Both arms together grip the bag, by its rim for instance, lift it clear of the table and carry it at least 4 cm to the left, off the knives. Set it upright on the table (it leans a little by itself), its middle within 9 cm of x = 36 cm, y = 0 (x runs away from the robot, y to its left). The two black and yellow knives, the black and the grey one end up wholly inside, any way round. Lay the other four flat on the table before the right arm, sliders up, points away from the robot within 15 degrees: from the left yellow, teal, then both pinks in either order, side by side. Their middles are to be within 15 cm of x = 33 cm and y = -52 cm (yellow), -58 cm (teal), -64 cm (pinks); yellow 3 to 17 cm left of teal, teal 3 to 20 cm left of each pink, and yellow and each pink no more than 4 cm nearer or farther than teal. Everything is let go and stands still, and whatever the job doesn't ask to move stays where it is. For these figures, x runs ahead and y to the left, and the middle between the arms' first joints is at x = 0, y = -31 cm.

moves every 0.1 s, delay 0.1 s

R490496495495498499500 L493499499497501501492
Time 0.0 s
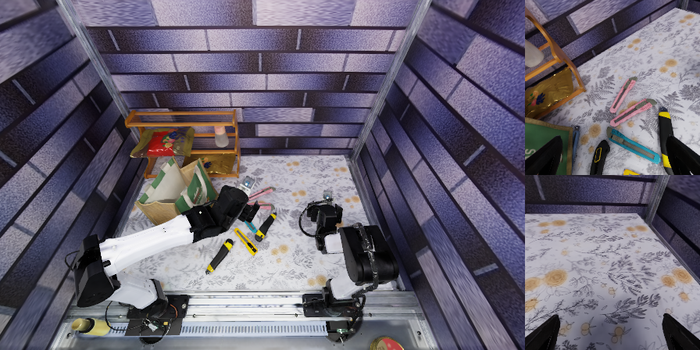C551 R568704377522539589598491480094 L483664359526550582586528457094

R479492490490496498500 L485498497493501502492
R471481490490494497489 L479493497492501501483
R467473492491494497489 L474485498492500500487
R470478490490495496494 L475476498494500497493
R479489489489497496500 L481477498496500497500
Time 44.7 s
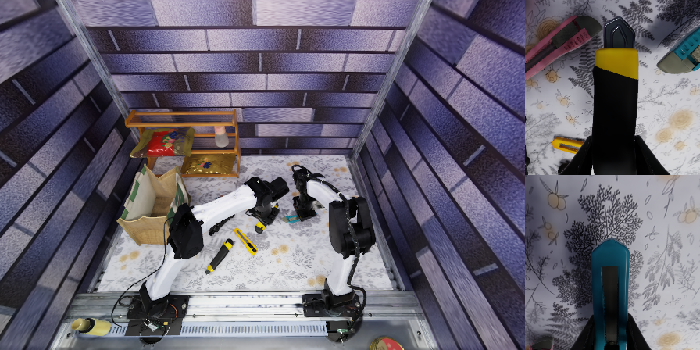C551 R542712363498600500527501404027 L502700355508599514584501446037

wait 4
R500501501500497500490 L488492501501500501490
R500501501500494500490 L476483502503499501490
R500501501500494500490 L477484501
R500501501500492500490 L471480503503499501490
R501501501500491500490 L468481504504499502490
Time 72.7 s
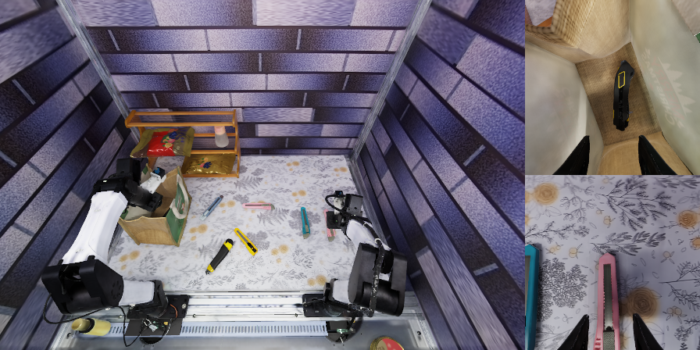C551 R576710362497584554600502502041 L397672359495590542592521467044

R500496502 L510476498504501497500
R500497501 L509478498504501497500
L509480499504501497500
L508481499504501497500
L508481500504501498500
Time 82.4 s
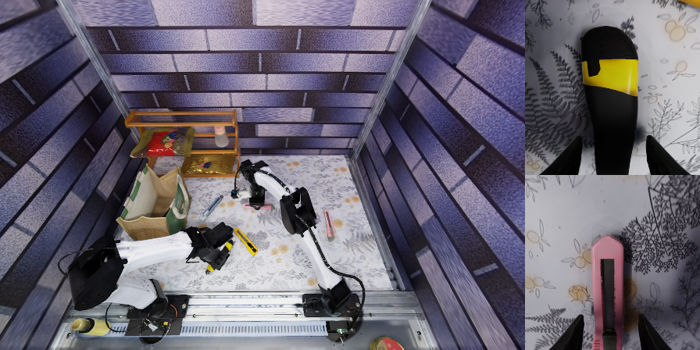C551 R492719384501600499500501600050 L456719321509598515586500448058

R499511498 L499504499
R499511498 L500504499
R500510497498500498460 L499503499498501501460
R500506497499500499460 L500502500499501501460
R500501498500501499470 L500500500499500500463
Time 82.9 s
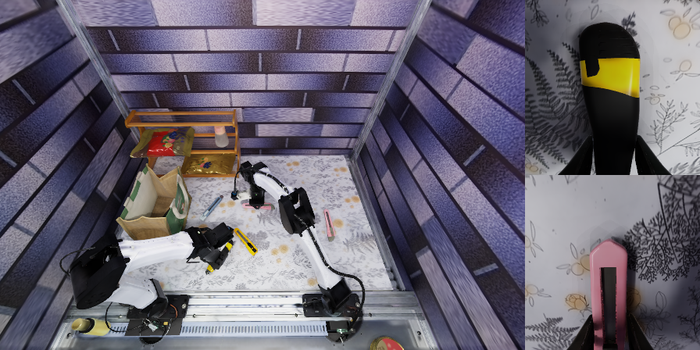C551 R492722384502600498500502600027 L455720321508599514585501448034

R500500499500501500474 L501500500499500500467
R501500499500501500474 L501500500499500500467
R501500499500500500474 L501500500499500500467
R502494497499500499490 L496487496498500502490
R504487494498500498490 L491474492496500505490
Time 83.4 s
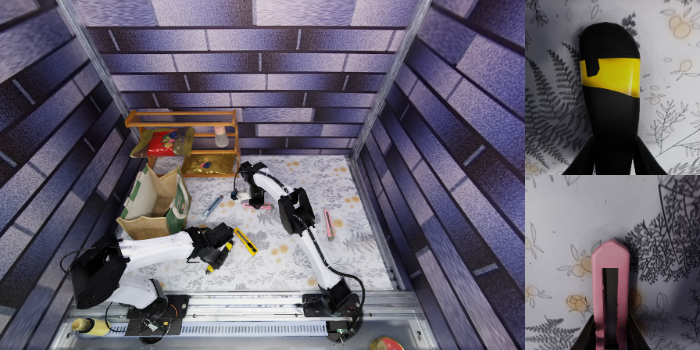C551 R492722384502600498500502600027 L455720321507599514585501448034

R505484493497500498490 L489469491495500505490
R503481496 L495464495498500502490
R502481499500500500490 L498467498500500499490
R502485500 L501470500
R502488499 L502473501501500497490
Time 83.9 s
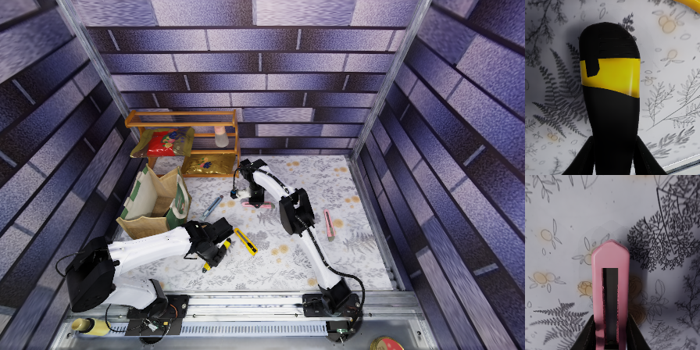C551 R492717382504600496500504600027 L454711320504599511585503447034

R501487501501500500490 L502476501502499497490
R501488502 L502478501502499497490
R501491501 L502479501502499497490
R501490501502500501490 L504480502502499497490
R501490502 L504481502502499496490
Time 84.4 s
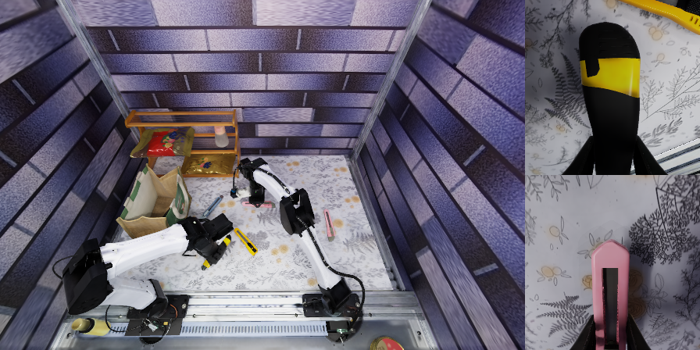C551 R492715382503600496501504600027 L455706320504599512585503447034

R501490502 L504480502502499496490
R500487503 L503482501502499496490
R500487504503500501490 L503484501502499496490
R500487504503500501490 L502487501502499497490
R500487504503500502490 L502488501502499497490
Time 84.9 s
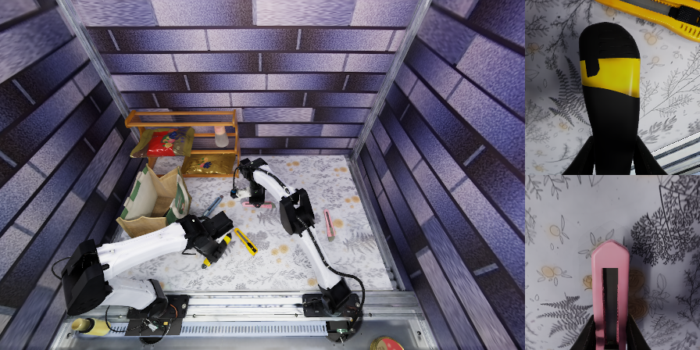C551 R493716382504600495501505600027 L455704321505599513585502447034

R500487504503500501490 L502488501502499497490
R500487503 L503488501502499497490
R500487503 L503490501502499497490
R500489503 L502494501
R500490502
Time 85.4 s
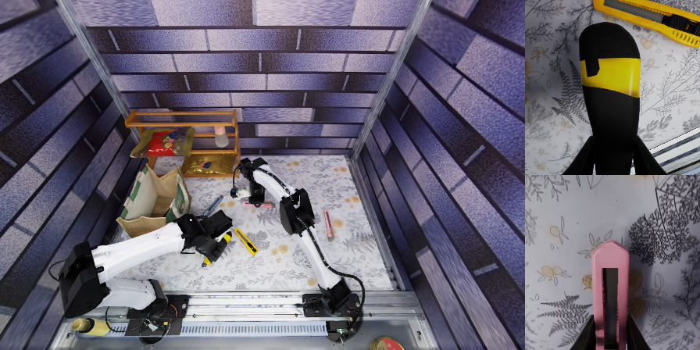C551 R493715382504600496501504600027 L456701321508599515585501447034

R500490502
R501493501
R501496501
hold
hold
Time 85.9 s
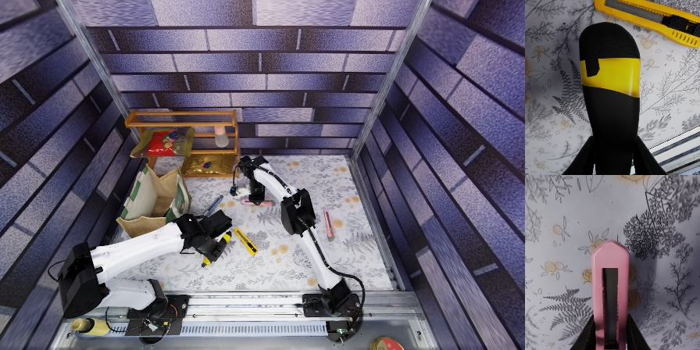C551 R493712383503600498501502600027 L456701321507599514585501448034

R500502500
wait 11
R504501501500503501490 L489490501500500502490
R508500502501507502490 L478480503500499504490
R507500501501507502490 L478481503500499504490
R510496500502510502490 L475476504502500504490
R514492501503512503490 L473474505502501505490
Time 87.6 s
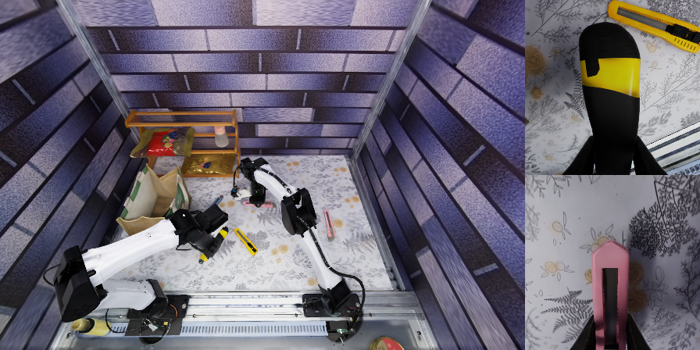C551 R494714382503600497504503600027 L452695323508598516587501450034

R519491500502515502490 L470467509503500505490
R514492502502512502490 L476475507503501505490
R513493502502512502490 L476476506503502505490
R515496498501513502490 L474475507503502505490
R520496495501515501490 L472467512504500504490
